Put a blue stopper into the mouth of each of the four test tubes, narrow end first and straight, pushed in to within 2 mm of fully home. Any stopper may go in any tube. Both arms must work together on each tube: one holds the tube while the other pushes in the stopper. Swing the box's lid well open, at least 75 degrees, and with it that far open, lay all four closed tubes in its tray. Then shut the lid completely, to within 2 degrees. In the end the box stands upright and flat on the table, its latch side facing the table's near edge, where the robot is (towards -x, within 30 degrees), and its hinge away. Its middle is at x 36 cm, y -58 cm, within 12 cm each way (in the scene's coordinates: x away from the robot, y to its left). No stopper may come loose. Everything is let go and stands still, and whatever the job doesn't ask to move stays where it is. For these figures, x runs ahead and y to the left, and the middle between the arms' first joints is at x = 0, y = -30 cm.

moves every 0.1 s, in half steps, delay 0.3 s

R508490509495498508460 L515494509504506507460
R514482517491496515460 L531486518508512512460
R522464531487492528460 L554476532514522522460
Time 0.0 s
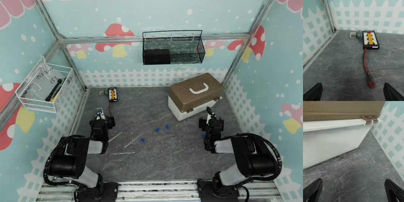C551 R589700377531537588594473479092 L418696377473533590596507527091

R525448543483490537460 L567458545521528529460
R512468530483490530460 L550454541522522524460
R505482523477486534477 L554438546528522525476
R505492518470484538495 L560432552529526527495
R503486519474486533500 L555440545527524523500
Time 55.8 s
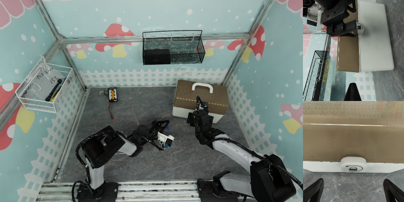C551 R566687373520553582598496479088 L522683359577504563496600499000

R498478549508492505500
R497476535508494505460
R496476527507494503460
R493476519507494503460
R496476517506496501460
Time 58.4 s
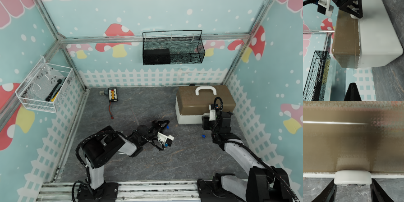C551 R580690370496557582600498507047 L522683359577504563496600499000

R486488478509472503490 L519500504
R477488486509478503490 L537500510
R472488490510482505490 L561498518501500502500
R473486491510486505490 L574486526
R473488491510486505519 L551482524
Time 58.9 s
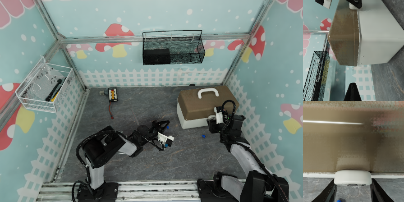C551 R585689366488557581599497517047 L524685358578506562495600497000

R473488491510486505519 L524486518502494499500
R475488495509486506518 L503490515500494500500
R487526487492494505500 L500488514
R495552484480500506500 L501484513503496498500
R499554484477502505500 L501480513504496495500
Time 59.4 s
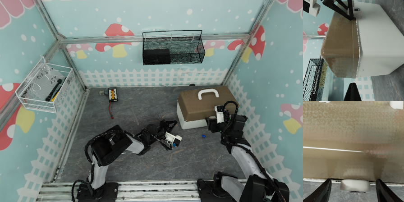C551 R583681368483546587597494523065 L533686360578507562494600497000

R501550483479504504500 L502480511504496495500
R503538486483506504500 L502484506
R502536484483506504500 L500490504
R508526464483504504500 L499494503
R511516443485504503500 L500494500
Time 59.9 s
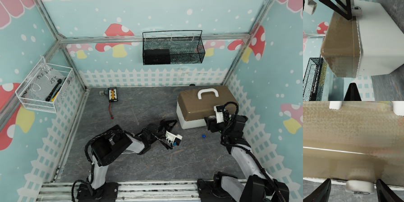C551 R582683368480547586597495525065 L533684361577506563494600498000

R519496426474502500464 L502496499
R526474422467500497464
R539440446467498493481
R546418464470496491500
R535432473476494492500
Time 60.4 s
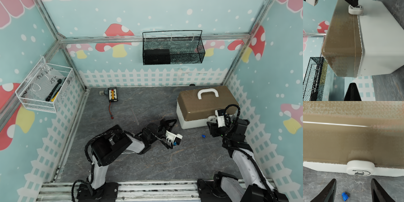C551 R585685357483559579598500522030 L533684362577506563495600498000

R532442484482494495500
R533442496489494498500
R538428511
R538414530505494497500
R531414542508494497500
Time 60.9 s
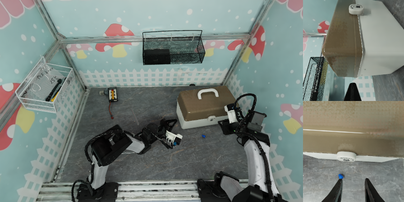C551 R594673355484571569598501522030 L533684362577505563495600498000

R529418545508494497500
R515430560504496495500
R502442570501498494500
R494452573498500494500
R485464576496502493500
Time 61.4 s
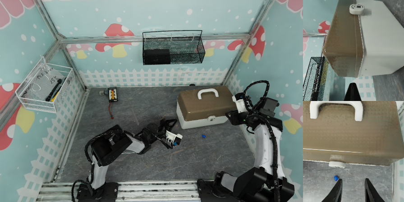C551 R600662363483571568597501524030 L533684362577505563495600498000

R486472578493506493500
R483476577493508493500
R485478574493510493500
R490478566495510492500
R493476556497510492500
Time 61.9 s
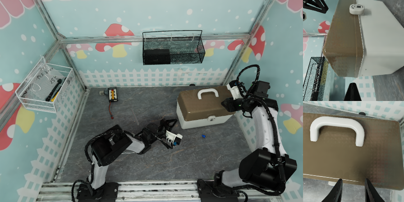C551 R594659379480576562596501529030 L533684362577505563495600498000

R497476547497510492500
R501476535500508493500
R506482527501508494500
R506490520504506495500
R506492520504506495500
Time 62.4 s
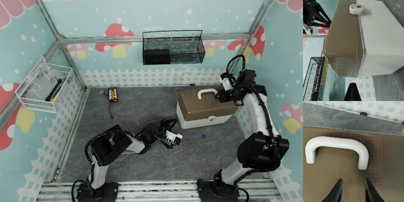C551 R590660389483581557596501527030 L533684362577505563495600498000

R504492521507506496500
R503494524507504496500
R505494526507504496500
R506496525507504496500
R507492522508504495500
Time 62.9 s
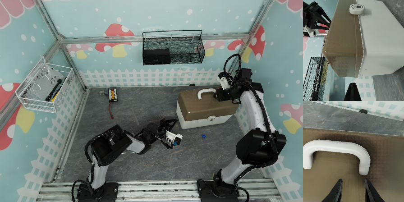C551 R589662390484582555597501526030 L533684362577505563495600498000

R507484519509504496500
R508482516509504496500
R508484516509504496500
R508484516509504496500
R507484515508504497500
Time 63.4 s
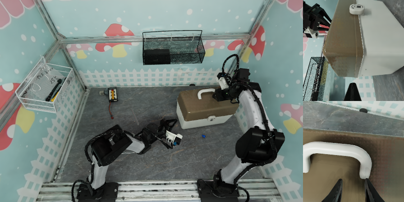C551 R589664392485583554597501526030 L533684362577505563495600498000

R504488509506502498500
R502490506
R500490504
R501492502
R500492500
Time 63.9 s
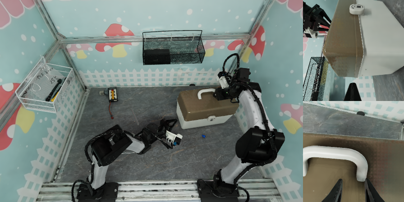C551 R590663393487581557597499524030 L533684362577505563495600498000

R500494500
R500494500
R500494500
R500494500
R500496500
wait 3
R511500502500508500500
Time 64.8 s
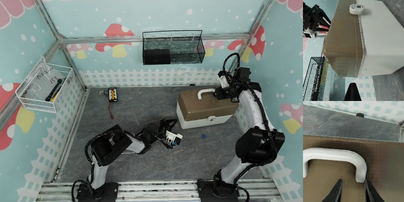C551 R590662394487581558597499524030 L533684362577505563495600498000

R522504505499514498500
R522514508501514497500
R517524508502512499500
R512532507500508500500
R510534501497506499500
R509526499
R509526499
R507528496
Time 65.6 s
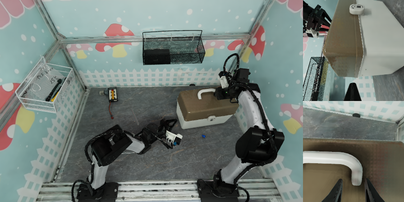C551 R592664395490580559598498519030 L533684362577505563495600498000

R507528496
R507528496
R507524496
R506520494497504499470
R505522490496504500470
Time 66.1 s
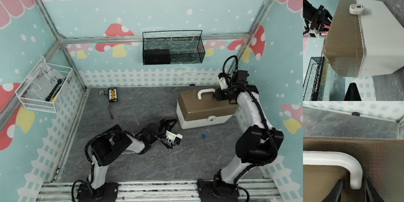C551 R592667396491580559598498519030 L533684362577505563495600498000

R504522488494502502485
R504522488494502502485
R503522486494502502485
R501520487494502502490
R501520487492502503490
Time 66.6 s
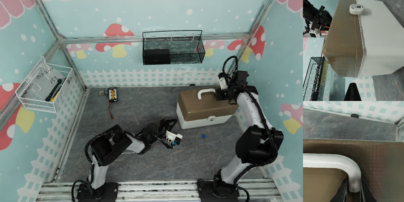C551 R592667397491579561598497519016 L533684362577505563495600498000

R500520488489502502490
R500520488489502502490
R500520488489502502490
R501518490492502503490
R499518491492502503490
R499518491492502503490
R499518491492502503490
R499518491492502503490
R499516491492502503490
R499516491492502503490
R499516491492502503490
R499516491492502503490
R499516491492502503490
R499516491492502503490
R499516491492502503490
R498502494494502502490
R499488498498502501490
R499480503
R498470508503500501490
R497464514
R497456521506502501490
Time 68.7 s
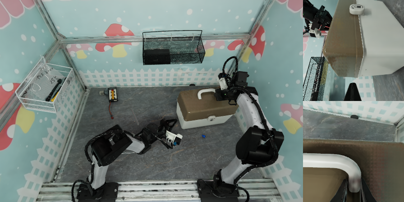C551 R592667396492578561598496519016 L533684362577505563495600498000

R497448528507502500490
R498440537512502500490
R498432544516502499490
R496424550521502499490
R497424552522502500490
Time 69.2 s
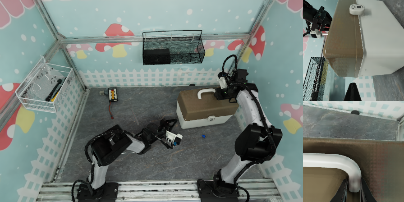C551 R592667397491583556598498519016 L533684362577505563495600498000

R496424553525500498490
R496426550526500500490
R496430550528500499490
R497430547531500499490
R497430547531500499490
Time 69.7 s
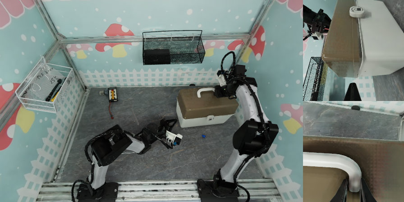C551 R592666398491586550598500518016 L533684362577505563495600498000

R497430547532498498490
R497430547532498498490
R499430546532498498490
R497430547532498498490
R498430544532498498490
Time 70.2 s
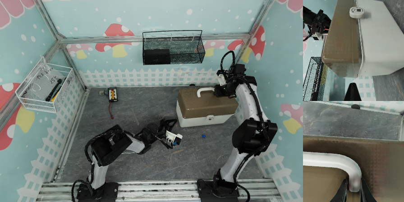C551 R592666398492587549599500517016 L533684362577505563495600498000

R499432543532498498490
R500436540531498499490
R499442536529498498490
R499452532525496498490
R498462523519496497490
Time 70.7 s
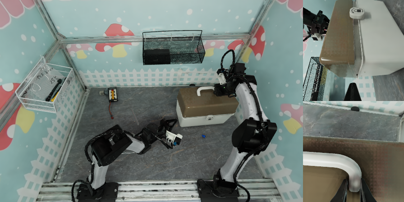C551 R591664400492585552599500516016 L533684362577505563495600498000

R499468517517496496490
R500472512512496497490
R502478506509498496490
R501482502508498497490
R502484499505498497490
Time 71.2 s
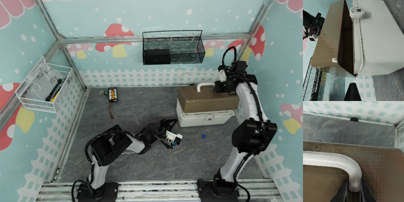C551 R591660404491581558599499516016 L533684362577505563495600498000

R502486496
R501488494
R501490494
R501492494
R500494496
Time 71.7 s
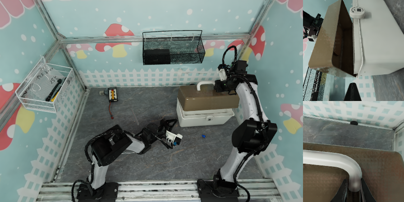C551 R591659405491580560598498518015 L533684362577505563495600498000

hold
hold
hold
hold
hold
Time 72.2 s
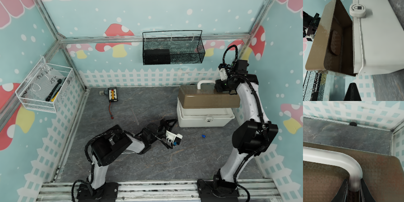C551 R592658404492579561598496518014 L533684362577505563495600498000

hold
R493502500499496503490
R488502500499492503490
R482502502499486503490
R477502501499482503490
R472502504499478503490
R468504506499478503490
R468506509499476503490
R464512511499476506490
R463516512499474506490
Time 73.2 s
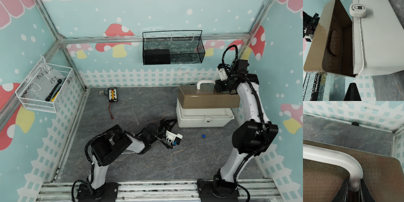C551 R590657403490579560597495523014 L533684362577505563495600498000

R459522514496474505490
R462524515496476505490
R468528516496480505490
R475532516496484505490
R479534516494488506490
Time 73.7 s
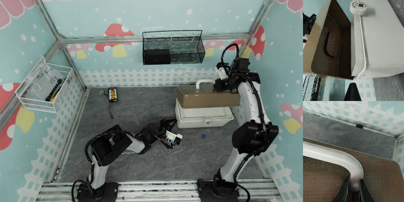C551 R588654403485578560595494531013 L533684362577505563495600498000

R482534516494488506490
R482534516494488506490
R483532514493490504490
R488526508493494504490
R494516502496498505490
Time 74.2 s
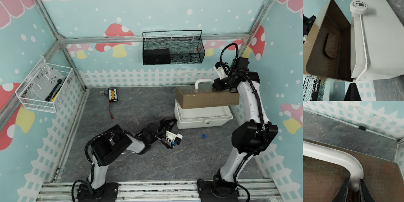C551 R586655404482578560593495535013 L533684362577505563495600498000

R498508497
R498508497
R498508497
R498508497
R498508497
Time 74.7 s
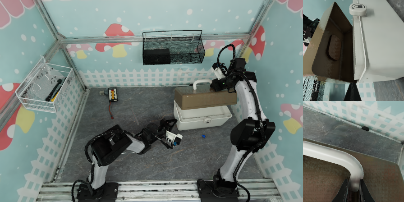C551 R585657405480579558592495538013 L533684362577505563495600498000

R498508497
R498508497
R498508497
R498508497
R498508497
R498506497
R498508497
R498508497
R498506497 L499490517500504500500
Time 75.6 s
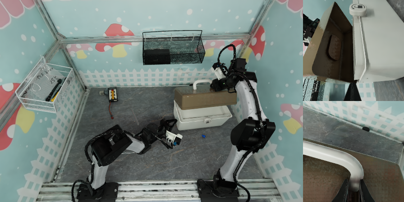C551 R585657405479578559592496538013 L533684362577505563495600498000

R498506497 L497478535500510500500
R498506497 L498464556500514500500
R498506497 L497460569498518501500
R498506497 L520476546498518504500
R498506497 L543496522496516505500
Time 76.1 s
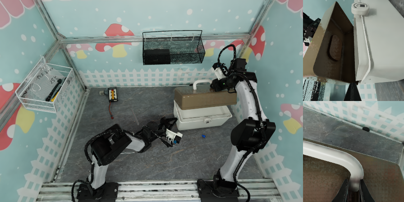C551 R585657405479578559592496538013 L533680367578504562496600499000

R500506496 L559520503493512507500
R500506496 L566534496491510508500
R500506496 L549516502493506507500
R500506496 L528494513496504505500
R500506496496502500517 L509490513
